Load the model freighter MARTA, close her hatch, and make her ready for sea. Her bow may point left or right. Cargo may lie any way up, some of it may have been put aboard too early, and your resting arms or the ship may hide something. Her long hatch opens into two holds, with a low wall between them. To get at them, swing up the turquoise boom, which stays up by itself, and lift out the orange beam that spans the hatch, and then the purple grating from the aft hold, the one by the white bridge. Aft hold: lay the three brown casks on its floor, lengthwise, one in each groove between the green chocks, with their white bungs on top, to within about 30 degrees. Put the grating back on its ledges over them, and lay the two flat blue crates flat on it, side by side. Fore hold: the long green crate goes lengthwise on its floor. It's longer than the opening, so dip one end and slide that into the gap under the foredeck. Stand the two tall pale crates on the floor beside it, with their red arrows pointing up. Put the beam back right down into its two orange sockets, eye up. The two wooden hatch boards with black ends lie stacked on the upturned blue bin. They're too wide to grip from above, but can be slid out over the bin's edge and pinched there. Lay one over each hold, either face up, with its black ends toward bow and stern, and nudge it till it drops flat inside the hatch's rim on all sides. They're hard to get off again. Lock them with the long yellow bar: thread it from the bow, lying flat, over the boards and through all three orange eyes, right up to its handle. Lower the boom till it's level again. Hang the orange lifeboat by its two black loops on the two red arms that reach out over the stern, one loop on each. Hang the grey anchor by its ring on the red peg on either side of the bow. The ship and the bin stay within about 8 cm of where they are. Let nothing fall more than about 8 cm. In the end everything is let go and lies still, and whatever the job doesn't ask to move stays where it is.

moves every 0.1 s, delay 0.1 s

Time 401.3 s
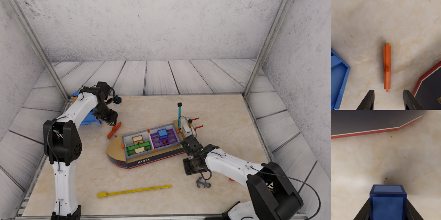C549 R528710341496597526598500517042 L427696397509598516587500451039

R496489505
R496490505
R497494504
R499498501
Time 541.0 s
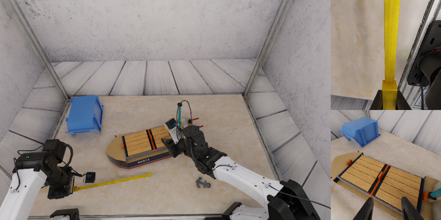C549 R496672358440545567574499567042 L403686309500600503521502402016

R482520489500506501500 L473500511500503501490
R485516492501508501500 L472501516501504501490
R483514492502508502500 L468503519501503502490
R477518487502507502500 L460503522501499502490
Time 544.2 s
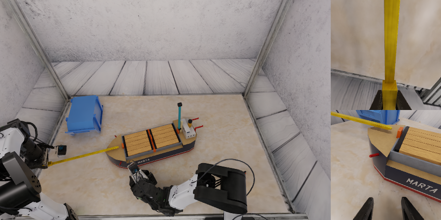C549 R463702332445543572578494563042 L367693337500600500528500404016

hold
hold
L503502499500499500490
L506503499
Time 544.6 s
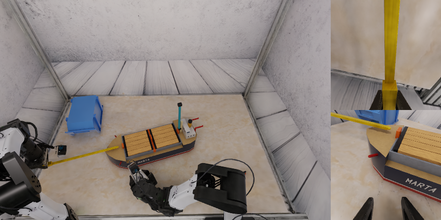C549 R463702332446543572578494562042 L367693337500600500529500404016

L507504498
L509504498
L510503498
L509501499
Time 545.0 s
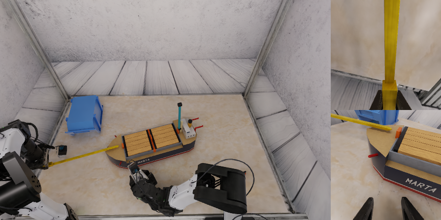C549 R463702332446543572578494562042 L368694337500600499531500405016

L507500499
L506499499
L505499499
L505499499
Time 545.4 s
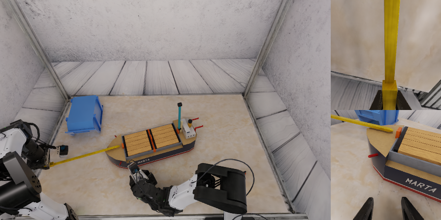C549 R463702332446543572578494562042 L369695337500600499531499405016

L503498499
hold
hold
hold
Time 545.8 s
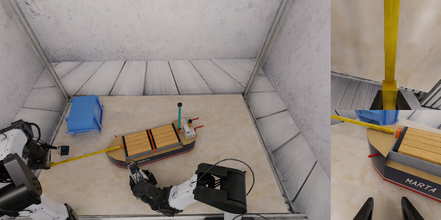C549 R463702332446543572578494562042 L370694337499600500530500405016

hold
L502501500500499500490
L505500501
L507500502
L507499503
L506499503
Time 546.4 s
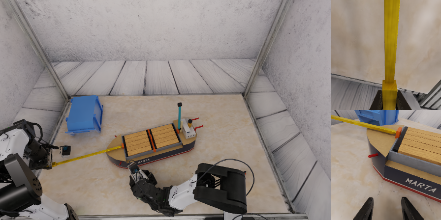C549 R463702332446543572578494562042 L372694337499600500530500405016

L506500502
L506500502
L507500502
L504499502
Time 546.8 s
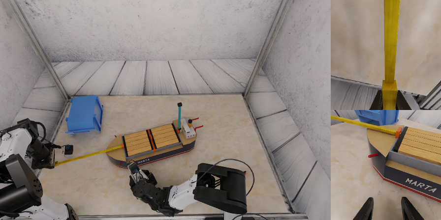C549 R463702332446543572578494562042 L374694338500600500530500405016

L502499501
L502500501
L503500502500500500490
L503500502
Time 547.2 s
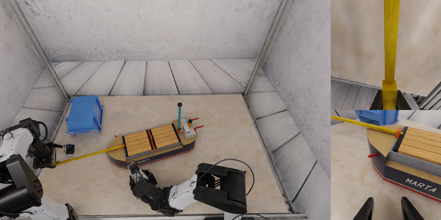C549 R463702332446543572578494562042 L375694339500600500530500405016

hold
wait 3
L503499501
L506499502
L512499504500499500490
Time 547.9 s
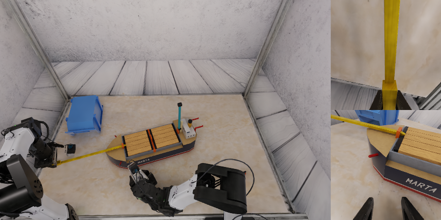C549 R463702332446543572578494562042 L376694339500600500530500405016

L515499504
L520499505
L523499505
L525500506
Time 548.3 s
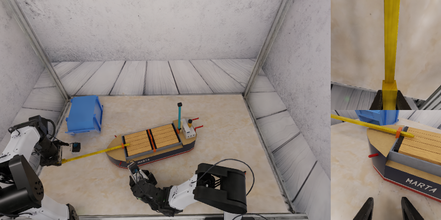C549 R463702332446543572578494562042 L382694342499600500529500404016

L525500505
L525500505499497500490
L525500505499497500490
L525499506499497500490
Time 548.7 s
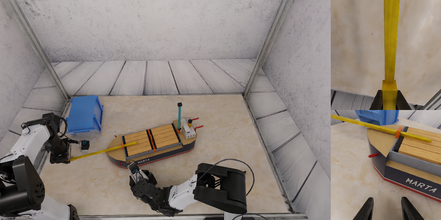C549 R463702332446543572578494562042 L391694344499600500529501404016

L524499506499497500490
L524500506
L524499507
L516499505
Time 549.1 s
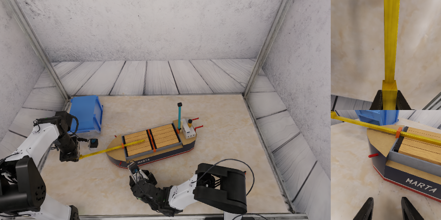C549 R463702332446543572578494562042 L399694346499600501530501405016

L514500506
L512500506
L513500507
L512500506499500499490
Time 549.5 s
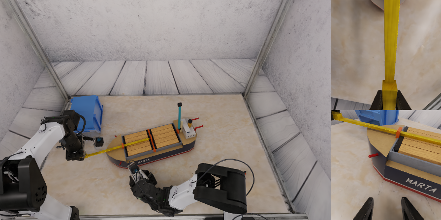C549 R463702332446543572578494562042 L404694347499600501531501405016

L510500505
L509500505
L510500506
L508500506
